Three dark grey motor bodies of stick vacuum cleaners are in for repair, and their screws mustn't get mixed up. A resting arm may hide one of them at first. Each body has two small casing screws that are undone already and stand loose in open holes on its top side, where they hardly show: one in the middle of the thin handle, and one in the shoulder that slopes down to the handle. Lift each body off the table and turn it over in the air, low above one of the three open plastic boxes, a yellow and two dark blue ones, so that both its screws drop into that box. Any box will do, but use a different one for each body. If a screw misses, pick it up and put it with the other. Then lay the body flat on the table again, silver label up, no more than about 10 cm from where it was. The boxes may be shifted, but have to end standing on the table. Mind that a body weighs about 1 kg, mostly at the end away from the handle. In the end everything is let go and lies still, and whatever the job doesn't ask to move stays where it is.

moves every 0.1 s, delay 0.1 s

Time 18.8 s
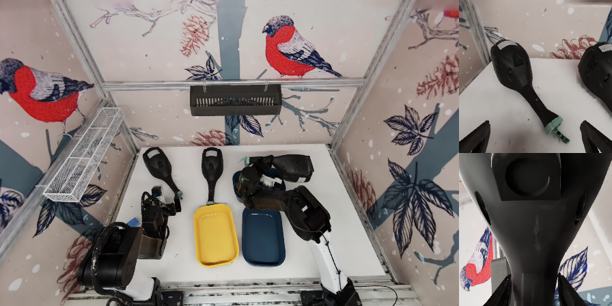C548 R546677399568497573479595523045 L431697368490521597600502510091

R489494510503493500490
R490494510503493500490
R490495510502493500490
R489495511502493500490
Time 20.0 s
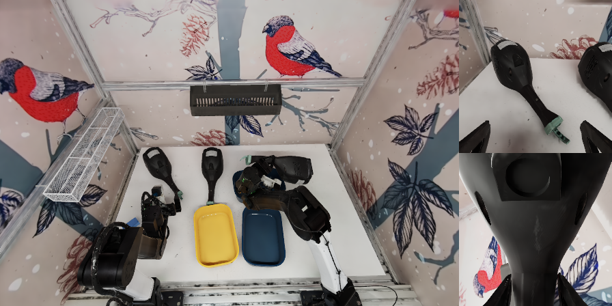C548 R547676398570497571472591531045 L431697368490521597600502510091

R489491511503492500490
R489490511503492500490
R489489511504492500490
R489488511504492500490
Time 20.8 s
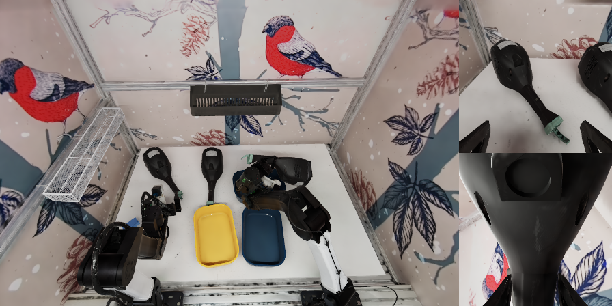C548 R547675398572497570467587537045 L431697368490521597600502510091

R490481510509491504490
R491479509511491506490
R492476509512491507490
R492473508514492508490
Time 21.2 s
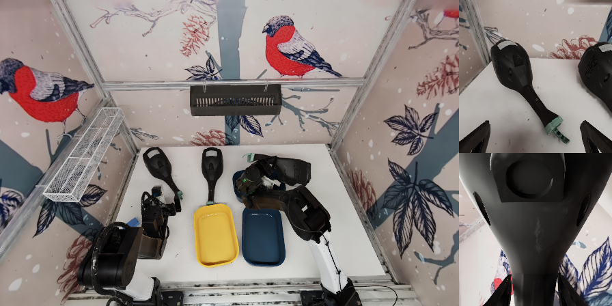C548 R548674397573497569462582544045 L431697368490521597600502510091

R492471508513491507490
R492469508513491506490
R491470509510491503490
R491471510509490501490
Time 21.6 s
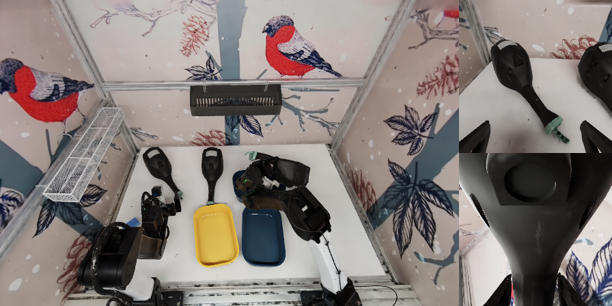C548 R549673396574498567457575550045 L431697368490521597600502510091

R490472511507490500490
R489472512506490499490
R489473512506490498490
R488473512505489498490
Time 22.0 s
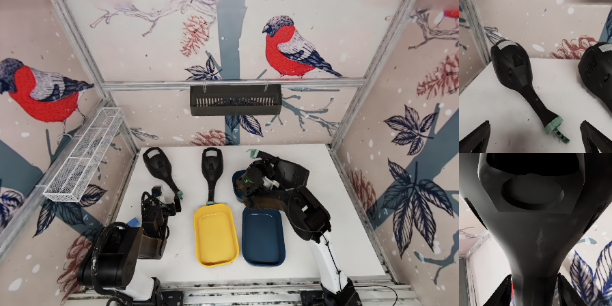C548 R549672396575498566455572553045 L431697368490521597600502510091

R488475511505489497490
R488478511504489497490
R488483511503490496490
R489489510503491496490
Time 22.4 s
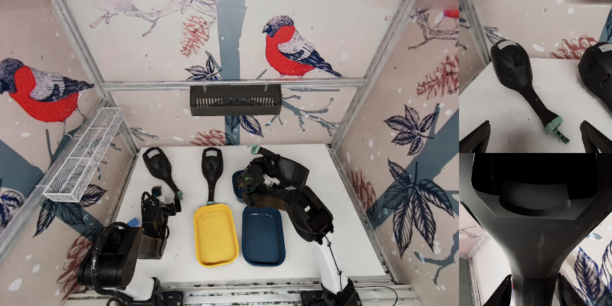C548 R549668396574497567454570554045 L431697368490521597600502510091

R491495509502492497490
R493498506501494497490
R495500504501496498490
R498500501
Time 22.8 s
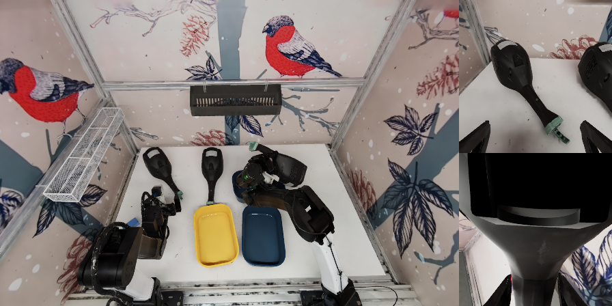C548 R547666399569494572452571551045 L431697368490521597600502510091

hold
R502502498
R502502498
R502502498
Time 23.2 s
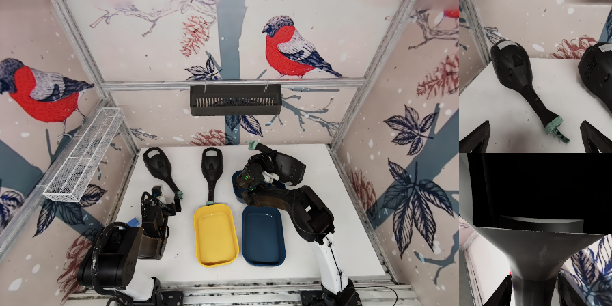C548 R546665399567493574451571551044 L431697368490521597600502510091

R502503498
R501504499
R501504499
R501505499
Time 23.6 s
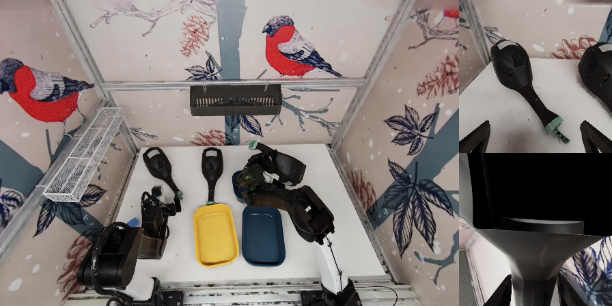C548 R546665399567493573451570552044 L431697368490521597600502510091

R501505499
R500504501495501496490
R498502502492501493490
R496503504487500488490
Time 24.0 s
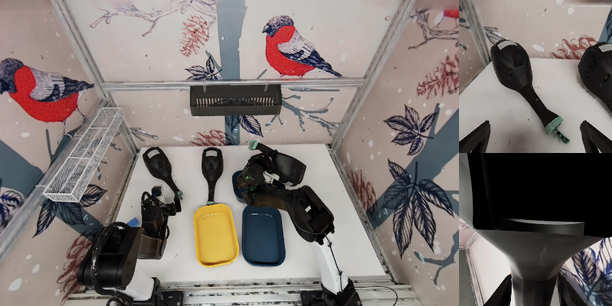C548 R546665399567493573452571551044 L431697368490521597600502510091

R494503505483500483490
R493507507480499480490
R492508507479498478490
R491513508478497477490
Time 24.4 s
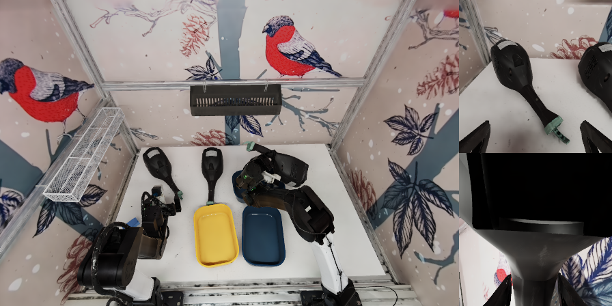C548 R545668400567494574462583540044 L431697368490521597600502510091

R491518508478497476490
R492523507477497475490
R493528506476497474490
R495531505475497473490
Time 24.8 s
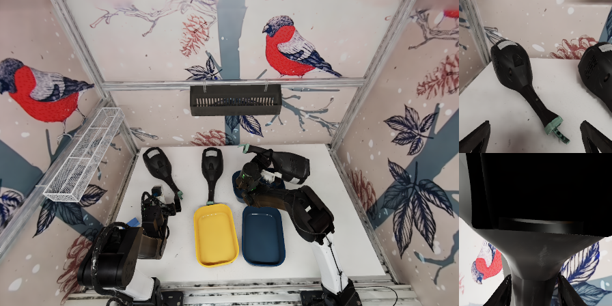C548 R543670402562495578477594525044 L431697368490521597600502510091

R498532504474497472490
R502529503475497471490
R505524502476497471490
R510516500477497472490
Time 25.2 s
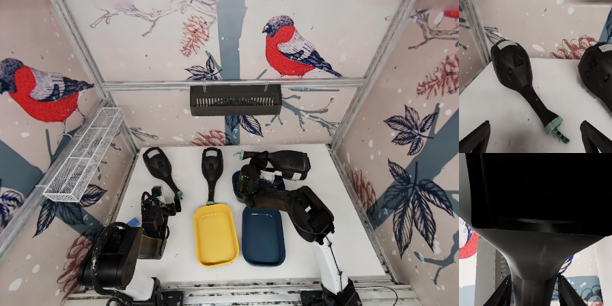C548 R540677404554498584498600505044 L431697368490521597600502510091

R515507499478497473490
R519497497480497475490
R522485496484498477490
R524477495487499478490
